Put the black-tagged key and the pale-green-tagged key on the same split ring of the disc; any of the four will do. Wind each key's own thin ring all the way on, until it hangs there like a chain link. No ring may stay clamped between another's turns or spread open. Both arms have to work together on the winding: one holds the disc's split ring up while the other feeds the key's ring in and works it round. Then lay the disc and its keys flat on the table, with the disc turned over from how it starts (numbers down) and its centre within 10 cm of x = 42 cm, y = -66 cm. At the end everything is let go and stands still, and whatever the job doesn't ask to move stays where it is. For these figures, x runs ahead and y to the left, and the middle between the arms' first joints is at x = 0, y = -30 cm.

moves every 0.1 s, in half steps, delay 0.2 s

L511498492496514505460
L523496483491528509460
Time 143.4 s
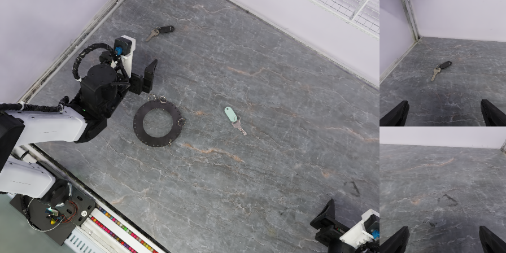C574 R597680247548545575585499447090 L467671346534533588593504462090

L535492477488540514464
L539484476489546515485
L545482477490550517492
L546486474489552518500
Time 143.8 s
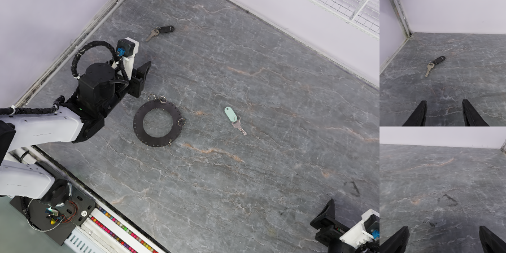C574 R597680247548545575585499447090 L469672344542539582588505452040

L546490471487552519500
L546488469487552519500
L545488467489554518500
L541486465489554518500
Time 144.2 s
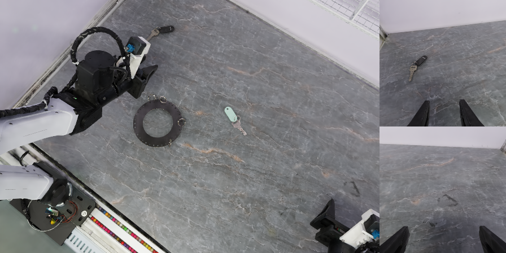C574 R597680247548545575585499447090 L475671341554547569576507436036

L538486464487554517500
L538488464487554517500
L537494463486554518500
L535502460484554519500
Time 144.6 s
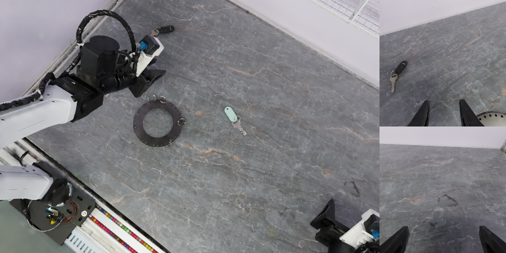C574 R597680247548545575585499447090 L482669337566557549556507417036

L534504458483554520500
L534502455481554519500
L536502451481554519500
L537506448481556519500
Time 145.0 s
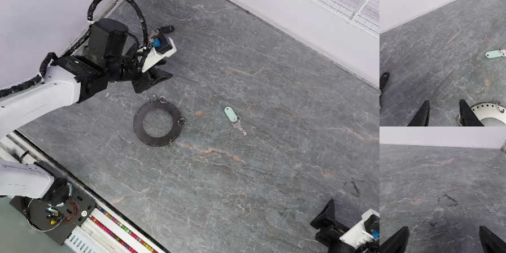C574 R597680247548545575585499447090 L487668334570565530535505406036

L541514445489556518500
L541518445497556517500
L543522446505554516500
L545522453511554515500
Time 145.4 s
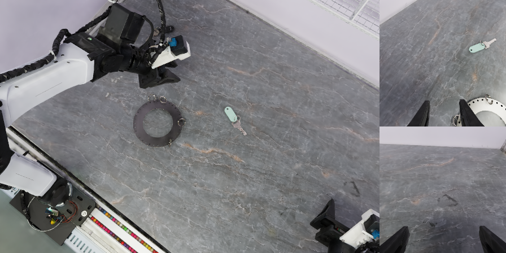C574 R597680247548545575585499447090 L493668331568572510512503401036

L546520461512552513500
L546522464514552512500
L544522468515550514500
L542524466516550515500
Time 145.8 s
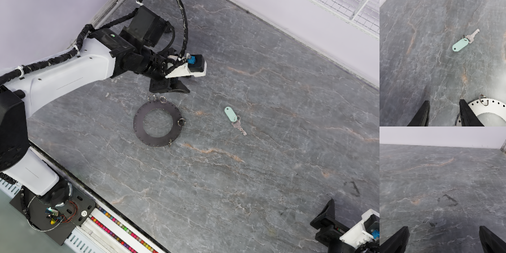C574 R597680247548545575585499447090 L500671325564577498490507401036

L541524468516550515500
L539526469516548515500
L538528470516548518500
L535530470516548518500
